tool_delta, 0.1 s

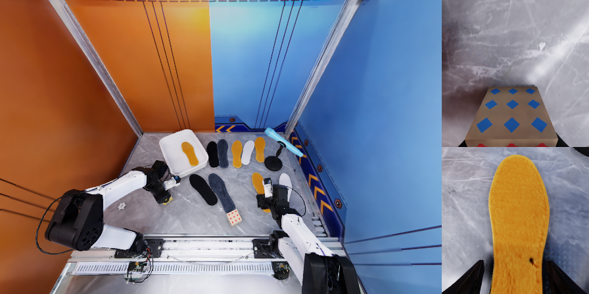R 235 768 296, -7 78 62, 99 -1 13, 66. L -312 753 289, 1 100 0, 65 -1 -76, 55. Camera 788, 0 76 65, 100 1 0

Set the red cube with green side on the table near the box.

R497501507500501500499 L498501502501500500494
